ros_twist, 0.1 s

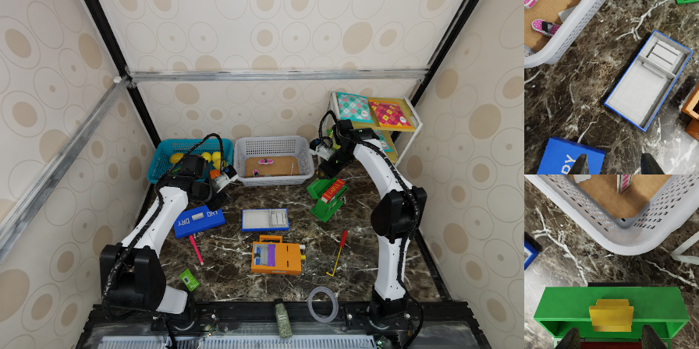R 460 -181 179, 22 25 -94, 72 -70 -2, 46. L 341 186 189, 37 -51 -78, -81 -59 1, 37. Camera -122 65 875, 64 0 -77, 0 -100 0

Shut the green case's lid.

right_twist: {linear: {x: 0.009, y: 0.013, z: -0.009}, angular: {x: 0.00, y: 0.00, z: 0.00}}
right_gripper: {position: 0.046}
left_twist: {linear: {x: 0.000, y: 0.000, z: 0.000}, angular: {x: 0.00, y: 0.00, z: 0.00}}
left_gripper: {position: 0.037}
